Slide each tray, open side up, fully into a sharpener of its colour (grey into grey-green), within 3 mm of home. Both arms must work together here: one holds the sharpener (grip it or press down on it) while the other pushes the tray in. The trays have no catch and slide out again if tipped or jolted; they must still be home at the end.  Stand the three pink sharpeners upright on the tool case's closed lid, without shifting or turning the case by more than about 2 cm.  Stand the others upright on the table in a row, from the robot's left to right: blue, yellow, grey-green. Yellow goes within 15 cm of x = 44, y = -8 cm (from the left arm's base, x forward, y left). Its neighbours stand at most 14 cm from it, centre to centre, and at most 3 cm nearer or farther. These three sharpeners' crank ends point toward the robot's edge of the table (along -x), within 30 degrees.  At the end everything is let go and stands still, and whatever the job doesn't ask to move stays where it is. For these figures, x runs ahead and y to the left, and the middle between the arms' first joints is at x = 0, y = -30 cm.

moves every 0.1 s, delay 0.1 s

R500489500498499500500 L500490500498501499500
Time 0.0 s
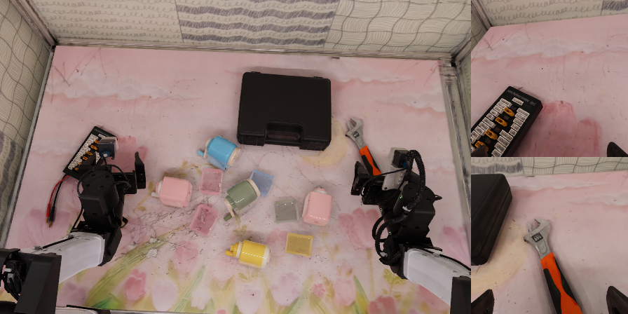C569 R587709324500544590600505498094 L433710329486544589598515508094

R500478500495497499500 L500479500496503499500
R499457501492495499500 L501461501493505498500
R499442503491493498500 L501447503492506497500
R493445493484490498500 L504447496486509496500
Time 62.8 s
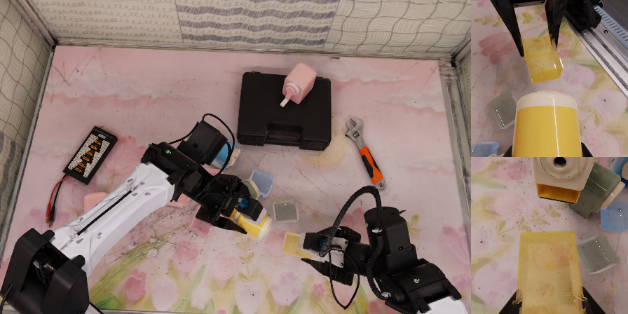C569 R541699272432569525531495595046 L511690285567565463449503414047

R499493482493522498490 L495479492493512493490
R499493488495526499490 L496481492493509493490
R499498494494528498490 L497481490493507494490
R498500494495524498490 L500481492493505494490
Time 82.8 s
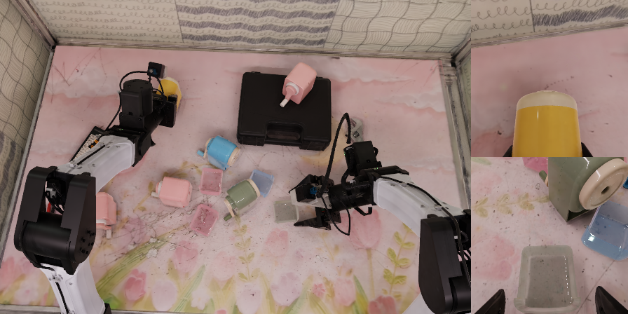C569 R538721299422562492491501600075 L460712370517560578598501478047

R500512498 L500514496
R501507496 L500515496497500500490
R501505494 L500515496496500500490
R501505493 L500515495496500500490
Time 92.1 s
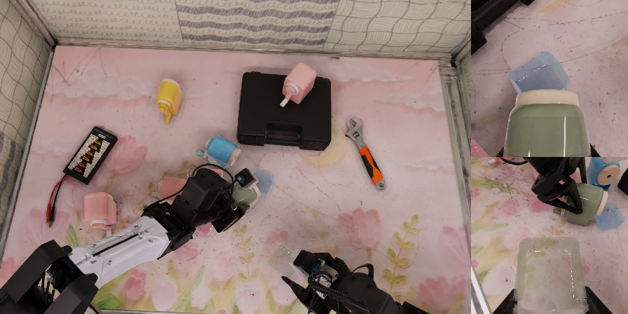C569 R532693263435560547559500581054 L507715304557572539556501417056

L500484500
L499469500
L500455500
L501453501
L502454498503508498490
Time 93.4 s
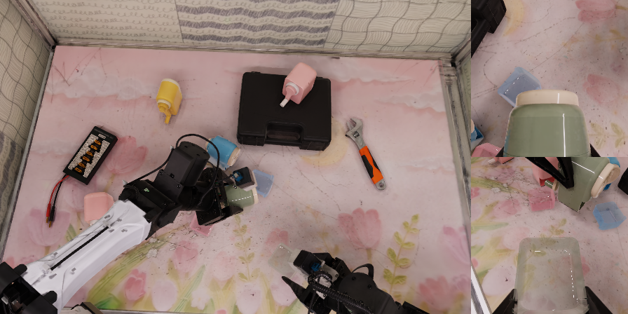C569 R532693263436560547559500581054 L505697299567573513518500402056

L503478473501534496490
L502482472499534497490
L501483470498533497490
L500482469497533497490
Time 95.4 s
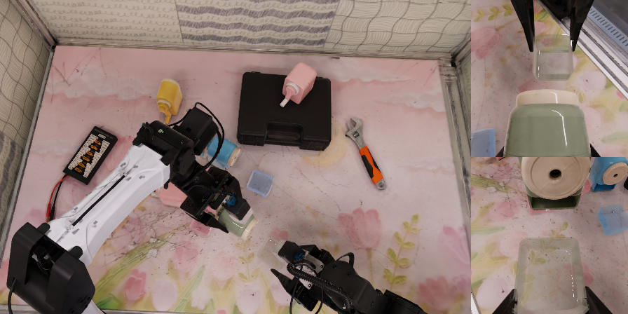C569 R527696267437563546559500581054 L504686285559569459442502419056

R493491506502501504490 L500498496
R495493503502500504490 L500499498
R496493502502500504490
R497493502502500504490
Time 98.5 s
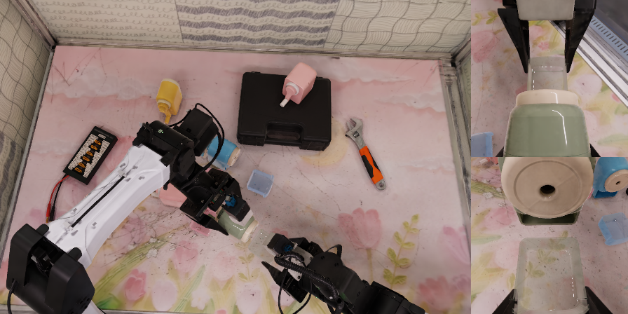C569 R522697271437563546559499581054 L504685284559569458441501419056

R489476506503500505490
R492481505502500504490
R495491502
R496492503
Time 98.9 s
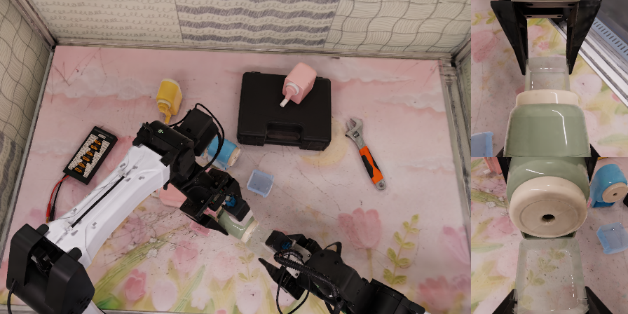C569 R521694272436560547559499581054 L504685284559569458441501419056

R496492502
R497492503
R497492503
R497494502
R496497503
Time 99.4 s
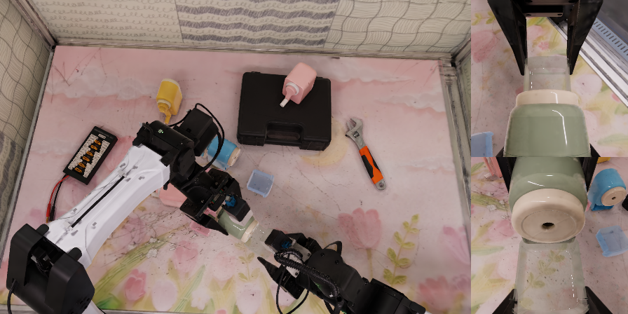C569 R520692272435559548559499581054 L504685284559569458441501419056

R493497504
R492496506
R490495506 L502499499
R490495507 L503497498498500498490
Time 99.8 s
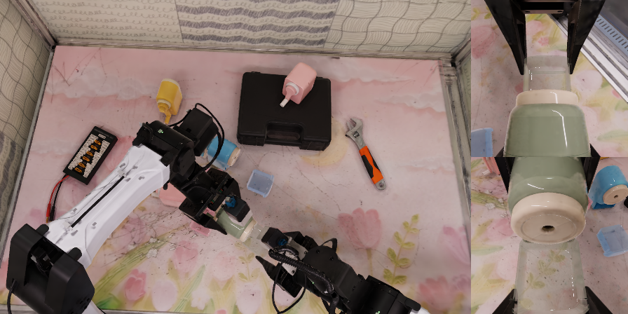C569 R519693273437562547559499581054 L503686285557571459441501419056

R489495507502500503490 L504496497497500497490
R490494507502500503490 L505495496497501496490
R488493508503500504490 L506495496497501496490
R489493508503500504490 L502499499
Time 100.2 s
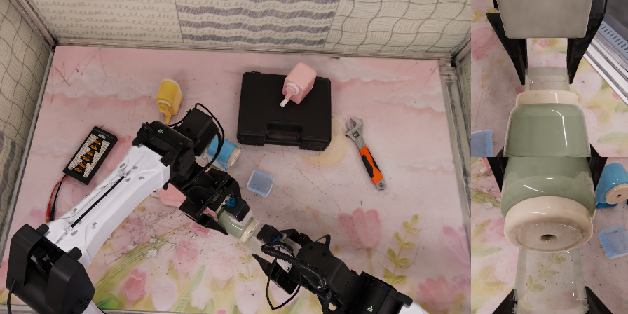C569 R518694274437563546559499581054 L504686285558570459441501419056

R490493507503500504490 L501499499
R491491507503500505490 L502498498
R492489506503500505490 L503497498
R492489505503500505490 L503497498
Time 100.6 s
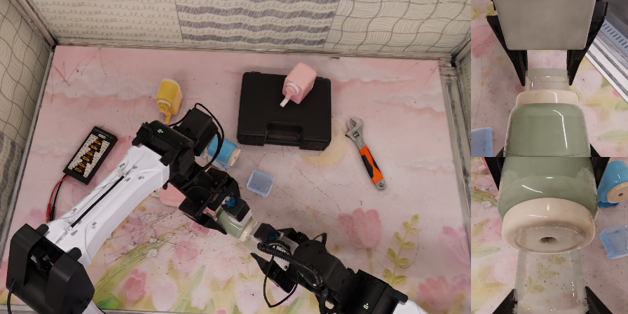C569 R517695275438564546559499581054 L503686285558571459441501419056

R492489505503499505490 L503497498
R492489505503499505490 L503497498
R492489505503500505490 L503497498
R492489505503500505490 L503498498
R492489504503500505490 L503497498
R500489500503500505490 L503497498
R507488496503500505490 L503497498
R513489492503500505490 L503498498
R515493489503500504490 L502500499
R512500491 L500504501
R513509492 L495508505503499505490
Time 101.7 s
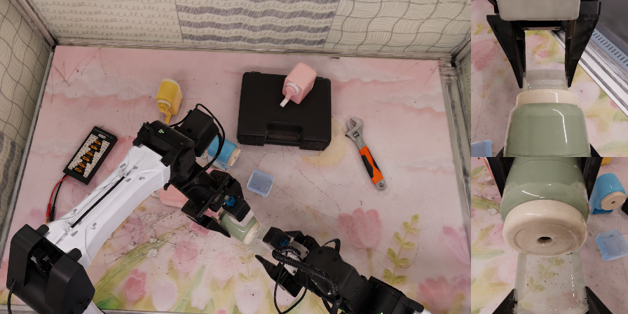C569 R519691273434558548559499581054 L506683283562565455441501420056

R514513492 L492511507503499506490
R515515491 L492511507503499506490
R515516491498500497490 L492511507503499506490
R514516491498500497490 L493510506503499506490
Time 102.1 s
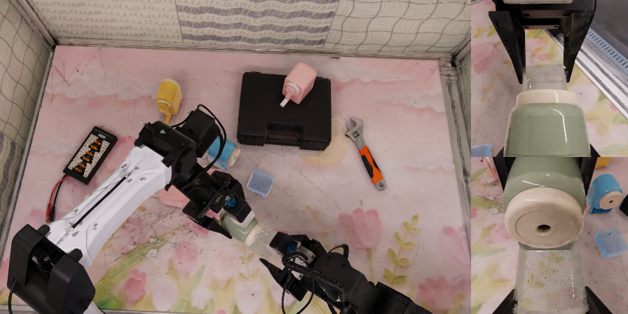C569 R522691271434557548559499581054 L506683283561565455440501420056

R513515492498500497490 L494508505503499505490
R509514494498500497490 L496505504502499503490
R505513497498500497490 L498502503
R504515497498500496490
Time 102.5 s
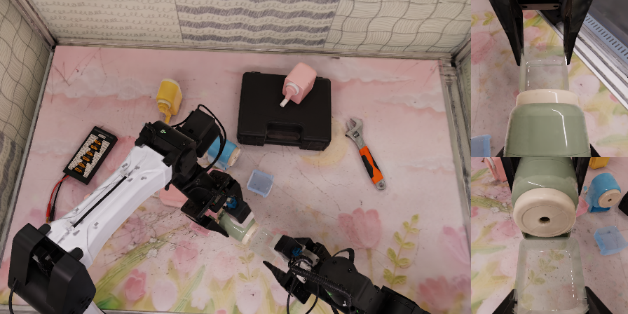C569 R523691270433556549559499581054 L504685284558569457440501420056

R504515497498500496490
R504513497498500497490
R505511498
R505511498
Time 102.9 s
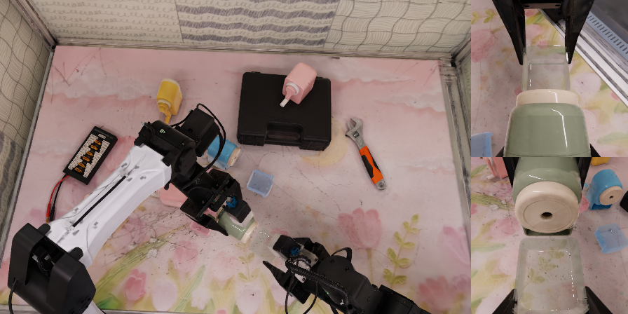C569 R523692270434557548559499581054 L504685284558570458441501420056

R505511497
R504511497 L501499499
R504509498
R503504499
R502502499
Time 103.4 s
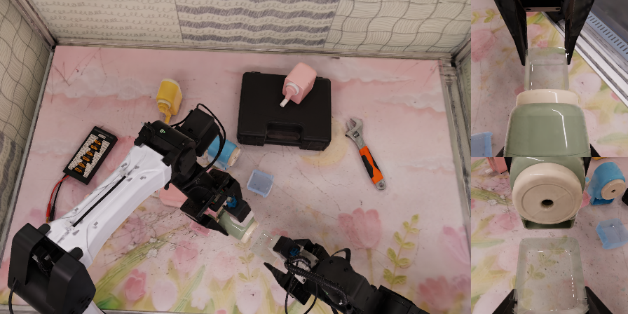C569 R524694270435559548559499581054 L504685284558570458441501419056

hold
hold
hold
hold
hold
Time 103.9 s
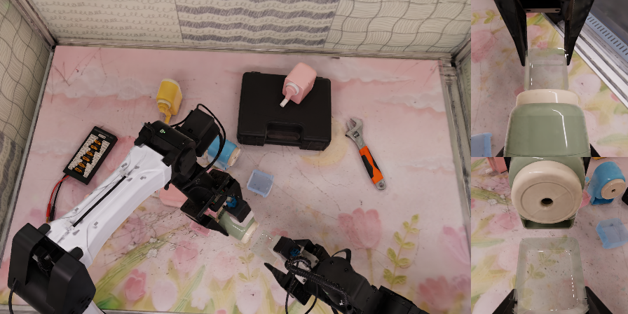C569 R524694270435559548559499581054 L504685284559569457441501419056

hold
hold
hold
R495501502500500501490
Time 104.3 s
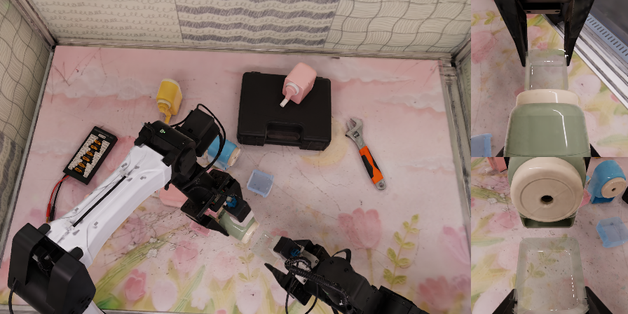C569 R524694270435559548559499581054 L504685284559569457441501419056

R491501504501501502490
R487500506
R486496509501501503490
R487489507501501503490
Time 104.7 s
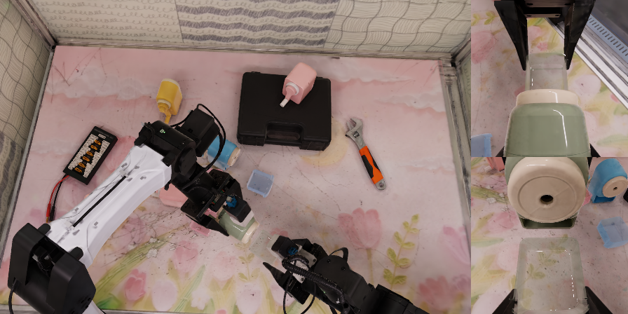C569 R523696270435560547559499581054 L504685284559569457441501419056

R488481507502501504490
R489475507503501505490
R490478506503501505490
R493485503502501503490
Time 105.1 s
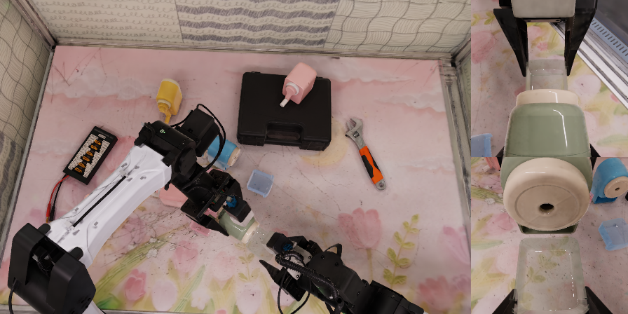C569 R521695272435560547559500581054 L504685284559569457441501419056

R495490502
R495490503
R495490503
R495490503
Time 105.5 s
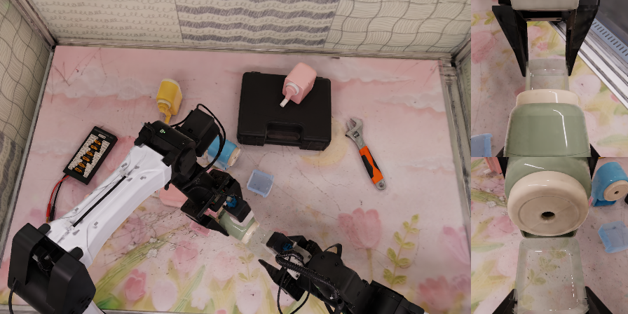C569 R521694272435559548559500581054 L504685284559569457441501419056

R496493502
R496496503
R494497505
R492497506
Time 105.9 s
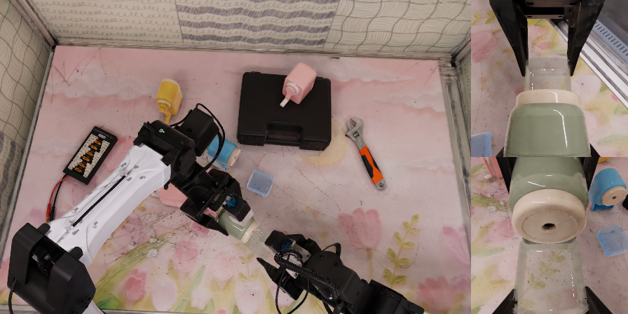C569 R520693272435559548560500580054 L504685285559569458441500419056

R491497506 L501499498
R490497507 L502499498
R489497507502500503490 L503497497
R490495507502500504490 L504497496
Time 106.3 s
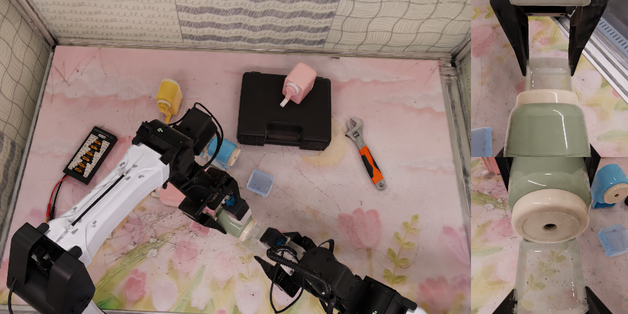C569 R518694273437561547560499580054 L503686285558570458442500419056

R490494507502500504490 L502498498
R490494507502500504490
R490494507502500504490
R491492506503500505490 L502498498
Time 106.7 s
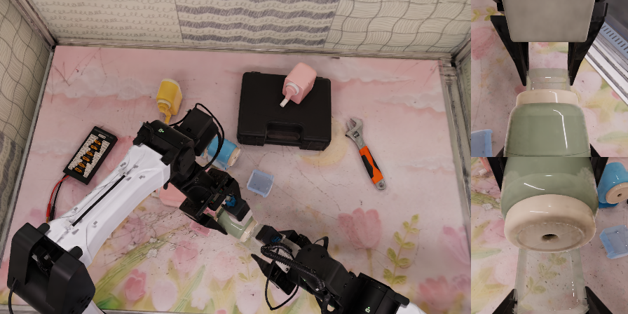C569 R517696274437562547560499580054 L503686285558570459441501419056

R492489506503500505490 L502497498
R492489506503500505490 L502497498
R492489506503500505490 L502497498
R492489505503500505490 L502497498
R492489506503500505490 L502497498
R493489506503500505490 L502497498
R493489505503500505490 L502497498
R500489501503500505490 L502497498
R507488496503500505490 L502497498
R512489492503500505490 L502497498
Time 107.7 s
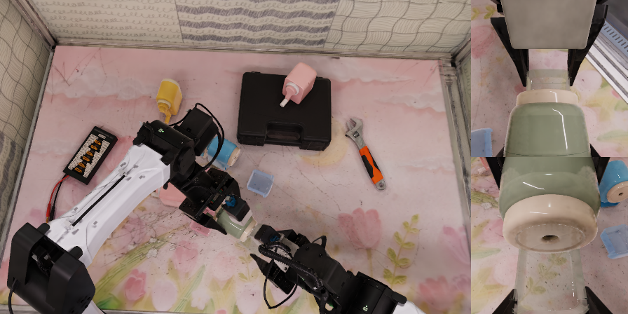C569 R517696274437562547560499580054 L504686285558570458441501419056

R516492489503500505490 L501498499
R513499491501500503490
R513510491 L494506504503500505490
R513514491 L491509506504499507490
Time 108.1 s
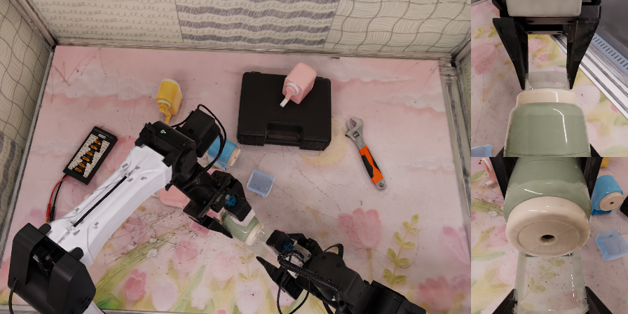C569 R520691272434556550560500580054 L506683283563563455441501419056

R515515490 L491509507505499507490
R515516489498499497490 L491509506505499506490
R514516490498499497490 L492508506504500506490
R513516491498499497490 L494507504504500505490
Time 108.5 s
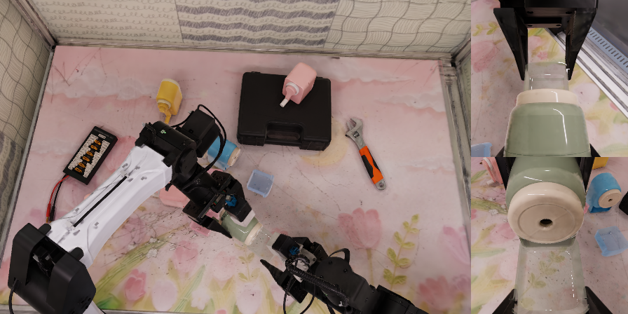C569 R522691271433555550560500580054 L506684283561565455441500419056

R509516493498499496490 L496504503503500503490
R505515496498499496490 L498502502
R505517497497500495490
R505515496497499496490 L501498501
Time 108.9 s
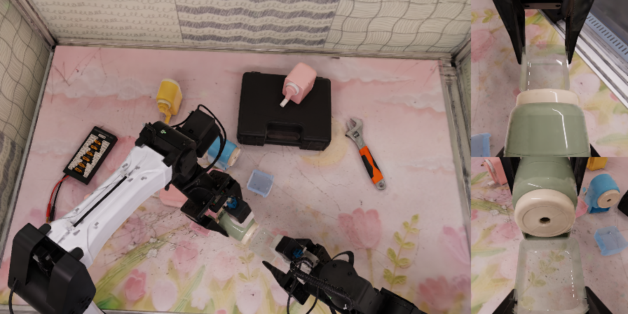C569 R523691270433554550560500580054 L504686284558570457440500420056

R505513496498499496490 L501498501
R505512496498499497490 L501498500
R506511496498500497490 L501498500
R506511496498499497490 L501498499
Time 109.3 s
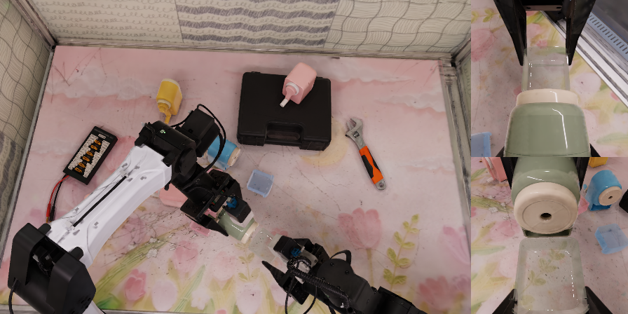C569 R522692270433555550560500580054 L504686284558570458441500420056

R506511496498500497490 L501497499
R505511496498500497490 L501497499
R504509496499499497490 L501497499
R503506498 L501497499
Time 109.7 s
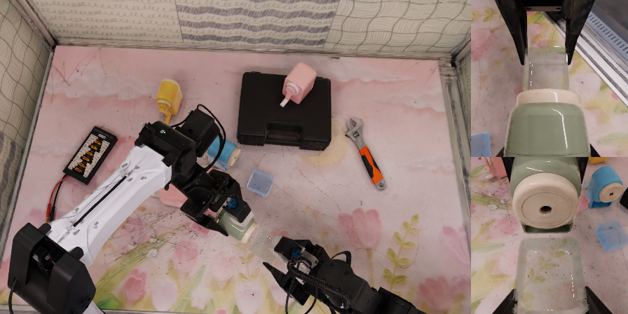C569 R523694270434556549560500580054 L504686284558570458441500419056

R502504499 L501497499
R501502499 L501498499
L501498499
hold
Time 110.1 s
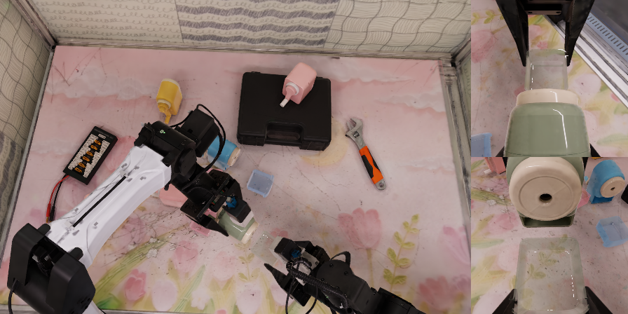C569 R524695269435558549560500580054 L504685284559569458441501419056

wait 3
R495500502
R490501503
R487499505501500501490
R484495507
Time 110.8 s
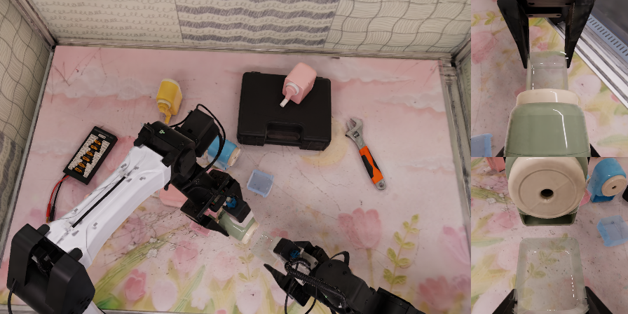C569 R523697269435559548559500581054 L504685284559569458441501419056

R486483508503500504490
R487472508503500505490
R488470508504501506490
R491477506503500504490
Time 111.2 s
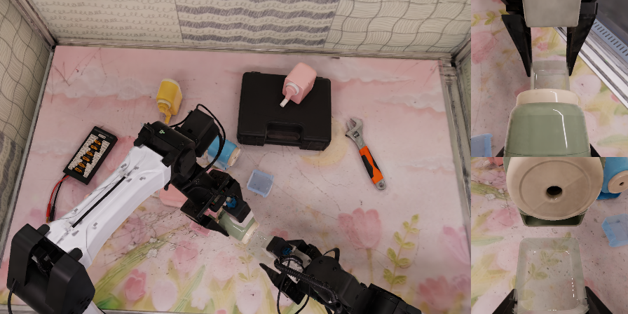C569 R521695271435559548559500581054 L504685284559569458441501419056

R495488503
R496490503
R496490503
R496489503
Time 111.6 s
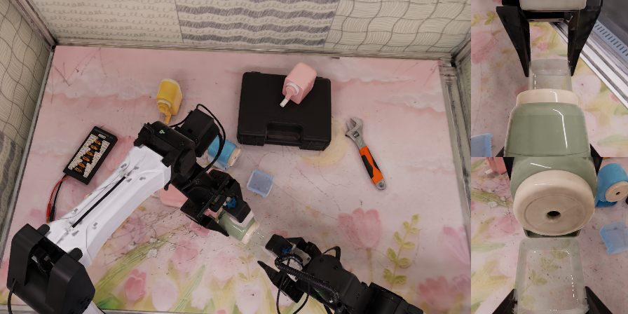C569 R520695271435559548559499581054 L504685284559569458441501419056

R496490503
R497494502
R496497503
R493497504
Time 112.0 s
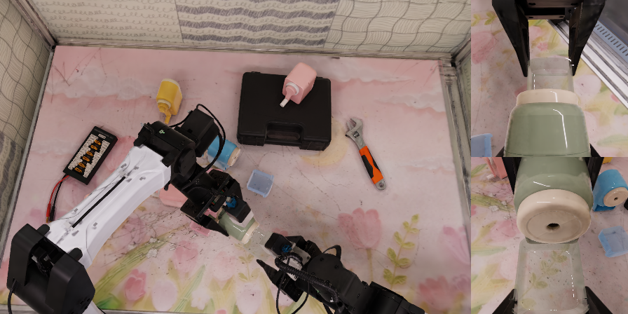C569 R520693271434558548559499581054 L504685284559569458441501419056

R491496506
R490495507
R490495507501501503490
R490497507501501503490
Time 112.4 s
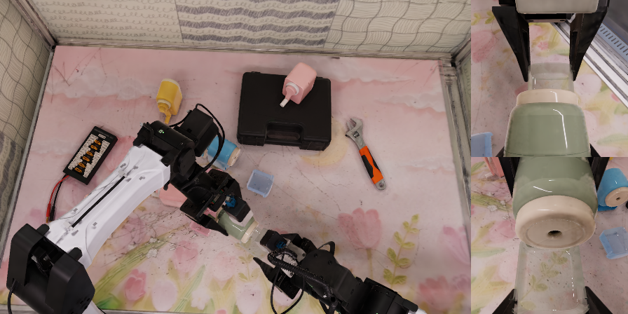C569 R518693273435560547559499581054 L504685284559569458441501419056

R492497506501501503490
R492497506502500503490
R491497507502500503490
R491496506502501504490
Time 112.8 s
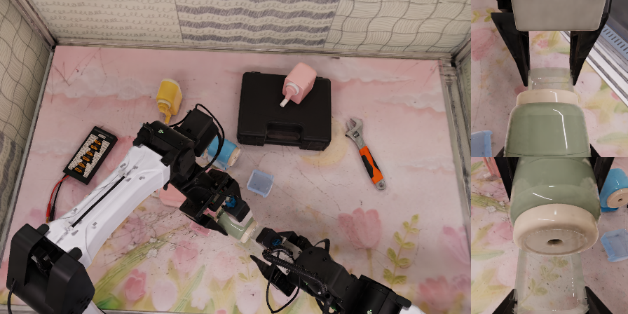C569 R517694273436560547559499581054 L504686284558570458441501419056

R493496505502501503490 L502498499
R495494504502501504490 L503497498
R495494504501500504490 L504496498
R495494504501500504490 L504497498
R495494504502500504490 L504497498
R495494503502500503490 L503497498
R495494503502500503490 L503497498
R495495503502500503490 L503497498
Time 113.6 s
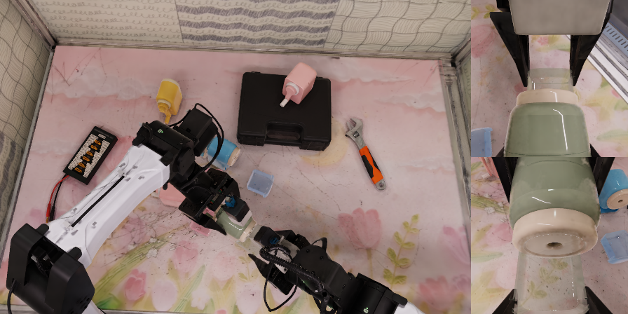C569 R516694274436559548559499581054 L503686285558570459441501419056

R496496503501500503490 L503498499
L498502502
R501502499 L496504503501500503490
R500502498 L496504503501500503490
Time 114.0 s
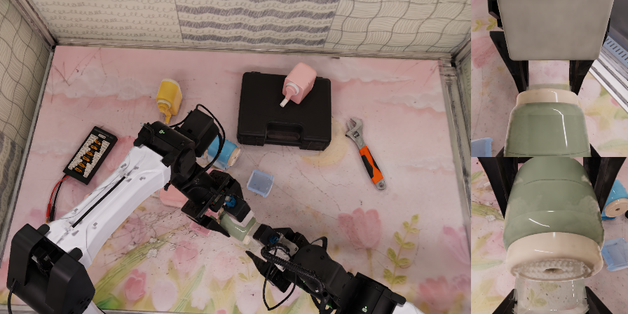C569 R514693275434557549559499581054 L505684283561567456441501419056

R500502498 L496504503501499503490
R500502498 L496504503501499503490
R501502498 L497504503501500503490
R501502499 L497504503502500503490
R501502499 L497504502502500503490
R501502499 L497504503501500503490
R501502499 L498503503
L498503502
L499503502
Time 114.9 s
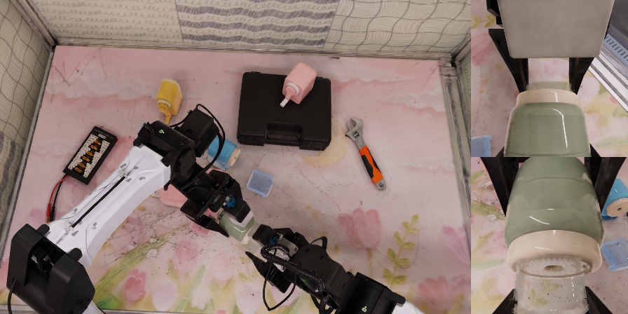C569 R514693275434557548559499581054 L504684284559568457441501419056

L500502501
L500502501
L500502501
L501502501
R501500500500501500514 L501502501
R501500500500501500514 L501502501
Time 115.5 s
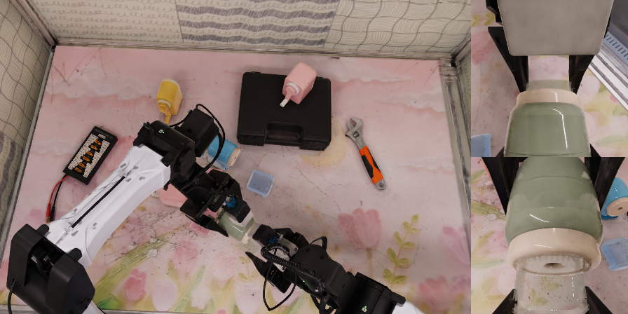C569 R514693275434557548559499581054 L504685284559569457441500419056

R501500500500501500513
hold
L501497499
L501497499
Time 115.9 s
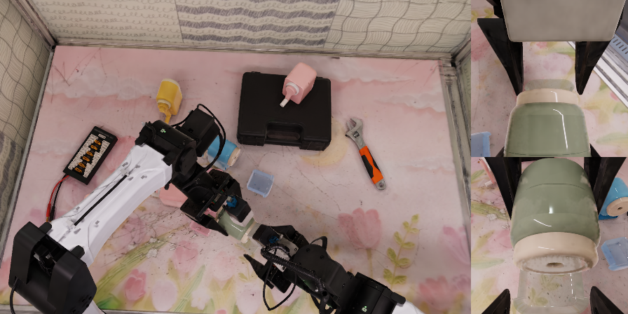C569 R514693275434557548559499581067 L504686284558570457441500420056

R506500497501501501500 L501497499
R512501494502500502500 L501497499
R516500491503500503500 L501497499
R516499491503500504500 L501497499
R509499494502500503462 L501497499
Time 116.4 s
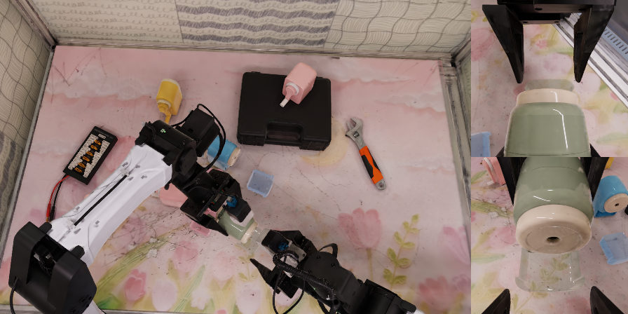C569 R519693272432553550559500581067 L504686284558570457441500420056

R504501498501500501462 L501497499
R500502500500500499478 L501497499
R500502501 L501497499
L501498499
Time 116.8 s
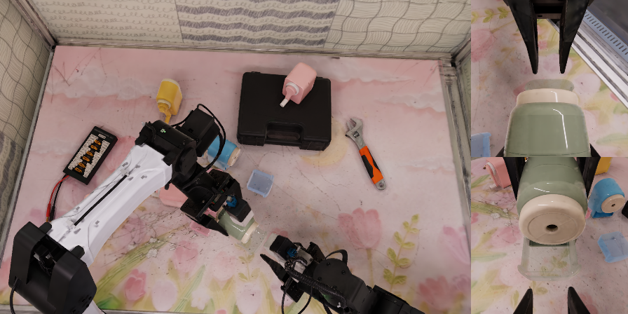C569 R520692271431552550559500581029 L504686284558569457441500419056

R500502501
R496502503
R492501505
R488498508
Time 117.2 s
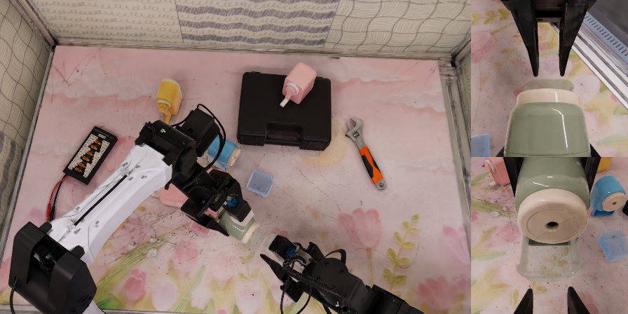C569 R520694271432554550559500581029 L504685284559569457441500419056

R486492510
R483485512503500504500
R482483512504500505500
R486484509503499505500
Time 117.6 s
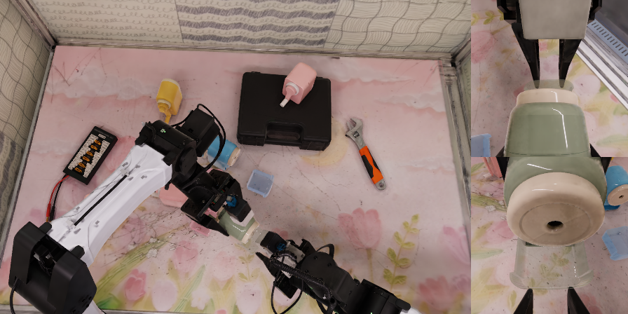C569 R517697273433556549559500581029 L504685284559569457441500419056

R487484509503500504500
R487484509503499504500
R486485509503500504500
R487487509503500503500
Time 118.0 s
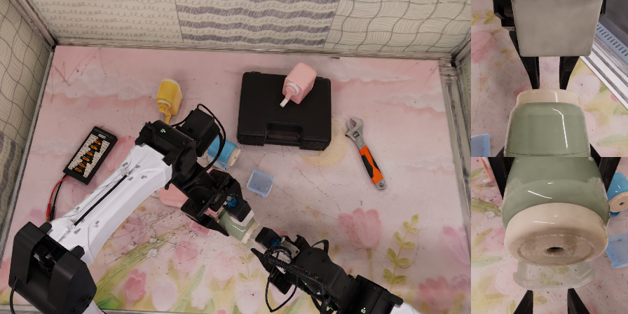C569 R515696275433556549559500581029 L504685284559569457441500419056

R487487508503500503500
R488486508503499503500
R489486508503499504500
R491487506502500504500
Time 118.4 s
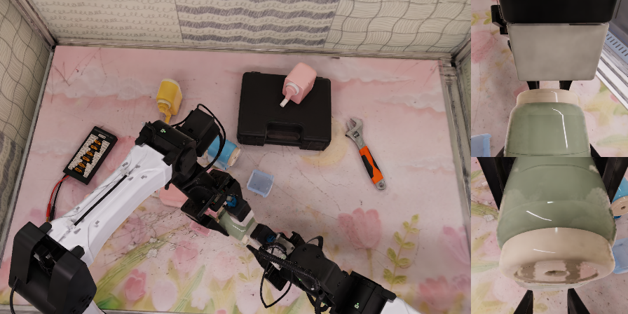C569 R513696276433555549559500581029 L504685284559569457441500419056

R492487505502499503500
R493487504502500503500
R494487504502499503500
R495489504502500502500
